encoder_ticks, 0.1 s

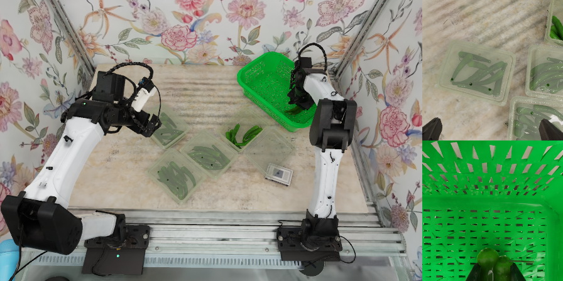R joints -2 141 118 -51 17 42, 537 -368 32, 26 -30 -92, -73 -68 2, 27. L joints -9 74 69 -51 15 19, 317 211 230, 51 -33 -80, -55 -84 -1, 89. Camera -148 13 885, 51 0 -86, 1 -100 1
2024,3649,3393,1464,2238,2528,27,1942,2887,2837,1469,2214,2270,89

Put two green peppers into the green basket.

2022,3650,3394,1470,2241,2537,25,1942,2887,2837,1469,2214,2270,90
